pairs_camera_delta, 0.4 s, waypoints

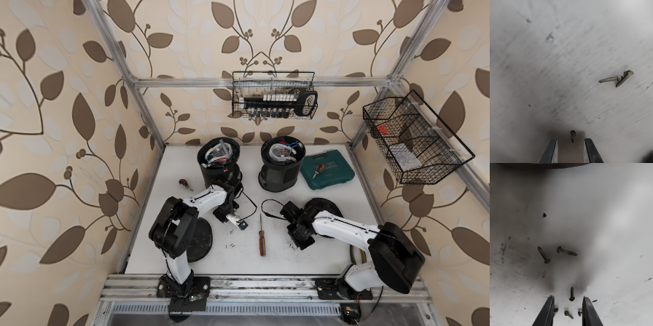R 220 332 860, 1 61 79, 46 70 -54, 22. L -79 250 928, 1 61 79, -67 59 -45, 22. Camera 909, -2 -61 -79

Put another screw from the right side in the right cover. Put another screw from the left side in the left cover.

R: position x=+0 y=+11 z=+7 rotation rx=-0.8 ry=-0.5 rz=-0.2 grip=+1 | L: position x=-1 y=+9 z=+6 rotation rx=-0.2 ry=+1.5 rz=+1.4 grip=+1
